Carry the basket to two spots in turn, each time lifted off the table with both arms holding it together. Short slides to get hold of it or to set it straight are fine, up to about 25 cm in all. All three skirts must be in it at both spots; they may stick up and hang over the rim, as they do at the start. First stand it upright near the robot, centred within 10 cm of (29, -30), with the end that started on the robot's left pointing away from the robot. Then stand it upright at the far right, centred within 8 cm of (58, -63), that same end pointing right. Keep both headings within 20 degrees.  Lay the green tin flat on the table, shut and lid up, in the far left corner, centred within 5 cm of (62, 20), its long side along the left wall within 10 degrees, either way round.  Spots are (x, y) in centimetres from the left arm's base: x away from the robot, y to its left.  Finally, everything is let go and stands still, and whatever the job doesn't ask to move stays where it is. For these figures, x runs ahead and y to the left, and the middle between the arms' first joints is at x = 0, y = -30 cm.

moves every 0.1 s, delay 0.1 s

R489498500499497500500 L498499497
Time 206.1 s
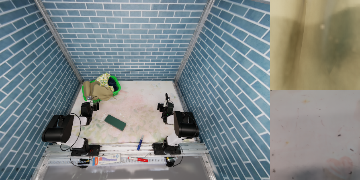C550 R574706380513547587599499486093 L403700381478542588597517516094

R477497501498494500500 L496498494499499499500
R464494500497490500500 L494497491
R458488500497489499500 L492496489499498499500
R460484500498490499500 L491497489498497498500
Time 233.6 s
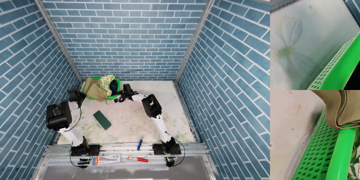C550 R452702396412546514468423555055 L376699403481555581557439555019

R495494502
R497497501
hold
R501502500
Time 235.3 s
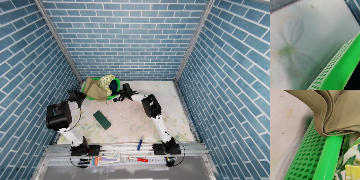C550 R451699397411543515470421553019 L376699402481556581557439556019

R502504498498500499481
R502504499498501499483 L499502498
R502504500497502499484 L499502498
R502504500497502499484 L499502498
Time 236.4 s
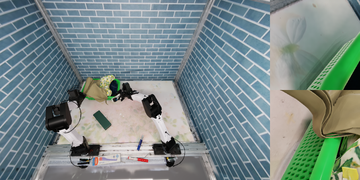C550 R451697394412546512468424557016 L376697400480561577556443560019

R508432476512514501490 L514426515514516499490
R506439482514512502490 L513431518516515499490
R501445492515507504490 L507434519518512500490
R499452490516509504490 L508437520519513500490
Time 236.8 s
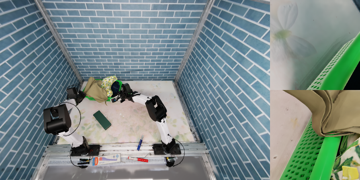C550 R454691386417551523473428563016 L380693400490564576561444556019

R502455478516513504490 L515439522519518500490
R505455468516518503490 L524441525519524499490
R504454468517520503490 L527439528520526497490
R502456470518520503490 L529440530520526497490
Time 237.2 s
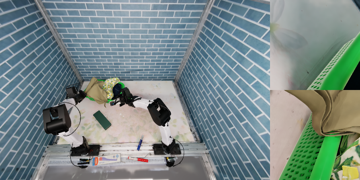C550 R456689376422552536482427566016 L385692400501564577568443546019

R502460471517520502490 L532445530519526496490
R503464471515520501490 L537451528517526495490
R504466471514520500490 L541454526515526494490
R504466472513520500490 L544455525515526494490
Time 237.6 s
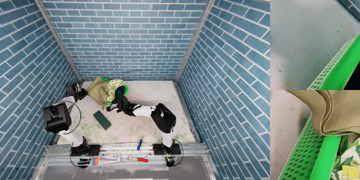C550 R457687365433551554496425566016 L392689405519561577576442528019

R504467473513520500490 L546455524514526493490
R504467474513519499490 L549456522513526492490
R504468473512519499490 L552458520512527492490
R504468473511518498490 L556461517510527491490
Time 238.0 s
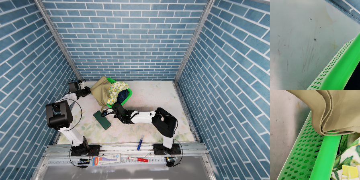C550 R457687357449549570511423562016 L403687410535559573580441509019

R504469473510518498490 L558463514509527490490
R503468475509517497490 L558465512508526490490
R501469477509517496490 L557466510507526490490
R498470483509511496490 L543468506506520490490
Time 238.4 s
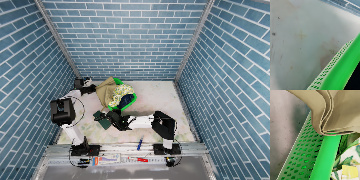C550 R460685350467549581524421557016 L419685414551558564580440490019

R497473484508510497490 L543470504505520490490
R497473483508511496490 L547473502504521490490
R497474486508509496490 L543472502504519490490
R500474485508511495490 L547472501504520489490
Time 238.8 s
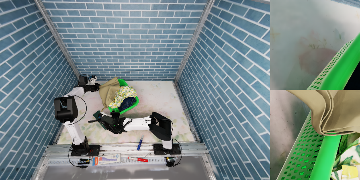C550 R459685346480548585533421552016 L429685416561558555577441477019

R501473484508512495490 L552473499503520489490
R501473486508510495490 L548472499503519489490
R503477487508510495490 L551476497503520489490
R504480487507511494490 L553480496502520489490
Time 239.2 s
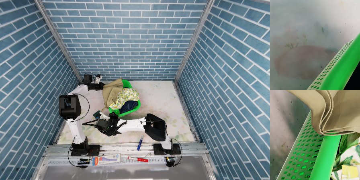C550 R460686343493548587540421547016 L440685417568558546573441466019

R503481488507510494490 L550481495502519488490
R504488489507509494490 L550487494501519489490
R506493490507508495490 L551491492501519490490
R505489492508506494490 L543487493501516489490
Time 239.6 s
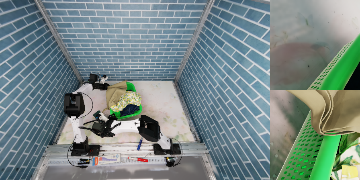C550 R460689342503549587547423542016 L449690417572559537569441458019

R504495493508504495490 L537492492501514490490
R503498494508502495490 L532496493501512490490
R503493496508499494490 L526490494501510489490
R502496498508498494490 L522492495501509489490
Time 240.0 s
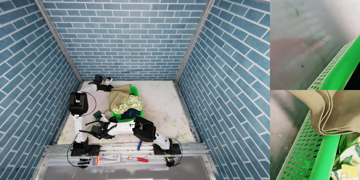C550 R461696340509550586553424538016 L456697416573561531568443454019

R501497498508496494490 L518493495501507490490
R501500498508496495490 L516497495501507490490
R499504497507496495490 L514503494500507491490
R497506496505496496490 L512508493499506492490
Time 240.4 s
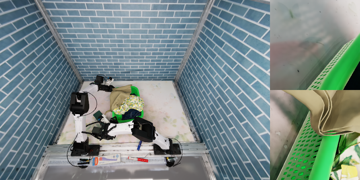C550 R462698341510546588551422536016 L458697416575559531565442451019

R496507496504496497490 L510509493498506493490
R496508496504496498490 L510510493498505494490
R495507495503497499490 L509507492499505495490
R495509495502497499490 L508508492499505495490
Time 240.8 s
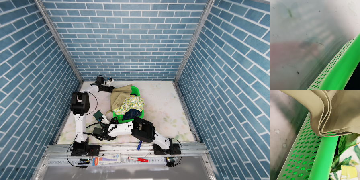C550 R463699341509544589549420534016 L458699417576558531564441451019

R495512495 L508511492498505495490
R495515495 L508514492498505495490
R495516495 L508515492498505495490
R495516495 L508515492498505495490
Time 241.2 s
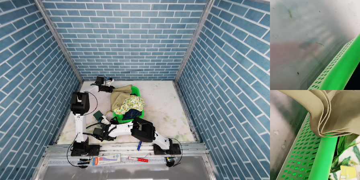C550 R463699341509543590548419534016 L458699417576557531564441451019

R496516495 L508514492498505495490
R496516495 L508514491498505496490
R496516494 L508514491498506496490
R496516494 L508514491498506496490
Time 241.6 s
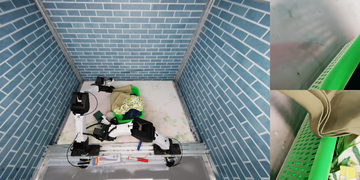C550 R463699341509542590547418533016 L458699417576557531564441451019

R496516494 L508514491498505496490
R496516495 L508514491498506496490
R496516494 L508514491498506496490
R498508497499499501490 L504507496499503498490
R500500500500500500490 L500500500500500500490
R500501500500500500540 L500500500500500500527
R500501500500500500540 L500501500500500500527
R500502499499499499532 L502499498499501498522
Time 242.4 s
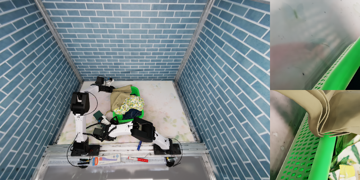C550 R462699341509542590549419532054 L456700420571560537570448450044

L507499488494504494500
L509499485492505493500
L509499485492505492500
L509499485492504493500
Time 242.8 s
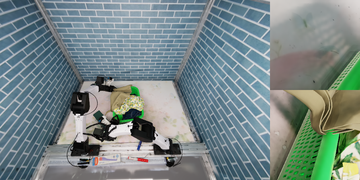C550 R463700341509542590549419533056 L456700420571560538570449450045

L508499485492504493500
R498493491 L501493484493504493500
R496487482 L492485484494504494500
R497473469499501502500 L481472481497503496500
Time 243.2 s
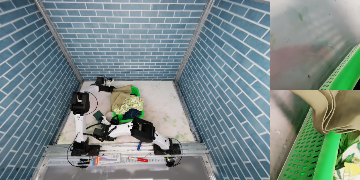C550 R463699340509543590546418534056 L457701417573560533567444452045

R500462460499502503500 L469459479500502497500
R521455472496505506500 L469440473505502500500
R542452487493508507500 L475431465508503503500
R554456503491509509500 L488439460508505505500
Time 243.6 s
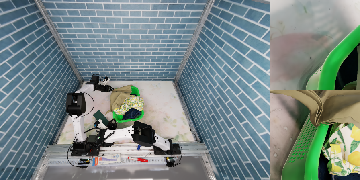C550 R463690328507546589549421537056 L446688413571560535569446452045

R553454511491509513500 L494453460506504507500
R548461513491508514500 L496467462504503509500
R531476508493505510500 L497484471501502507500
R529484505493504510500 L496484471502502507507
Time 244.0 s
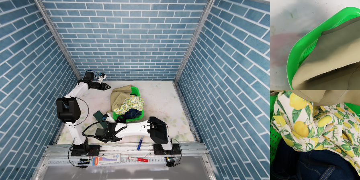C550 R478677332509554584561431538056 L444673403568562538572455447045

R532487504493503511500 L496481468503501508507
R540484506493504513500 L496475462505501510500
R529480506495503513500 L498476470505502507500
R527481504495503515500 L504481469505502509500
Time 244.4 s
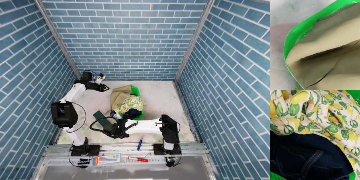C550 R490675334507560580568438540056 L443666395563566541575463445051

R531489501495502515500 L508490466503502510500
R540492501493502515500 L511493459502502513500
R529489502495502513500 L507492468502502510500
R524491504495502515500 L512496473502501511500
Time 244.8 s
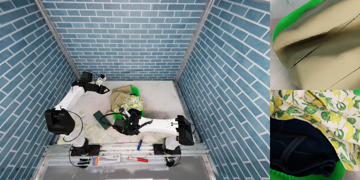C550 R502673335503565576576449541056 L447662385557571542577472442051

R524499504493502515500 L520507474500501512500
R532505504491502515500 L526514470498501514500
R526501511490503516500 L530513467499500514500
R515501515489503515500 L525509469501498514500
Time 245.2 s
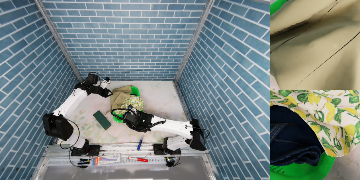C550 R513674337499571570583462541056 L456664377549578539577483438051

R508504518488503513500 L522509471502496513500
R505505521487502513500 L520507471504496513500
R505503523487501514500 L518507470506495513500
R504500524488500514500 L517505470507495512500
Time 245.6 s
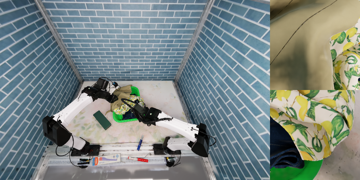C550 R519677344497580560590476537056 L467667366539583540576495435051

R503496527490499516500 L515501469510495511500
R503491531492499518500 L513498470512494510500
R503486534494499520500 L512497470514494509500
R505481535497498521500 L511494473516494507500
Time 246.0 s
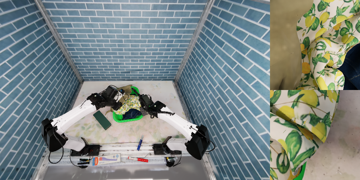C550 R527679355490587548595494532056 L476668352530583547574512433051

R507478534500497522500 L509493475517493506500
R510476535502496522500 L508491476518493505500
R502477526504495517500 L502491487514493502500
R501476528506495517500 L508496495513492503500
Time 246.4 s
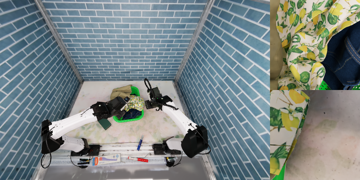C550 R535677363480586546596509527056 L482668342526578557571525434051

R504475531507496518500 L516500500513492505500
R511473537508498519500 L526504498514493508500
R504477543507500520500 L534508499513495509500
R489482544505498520500 L533509504512493509500
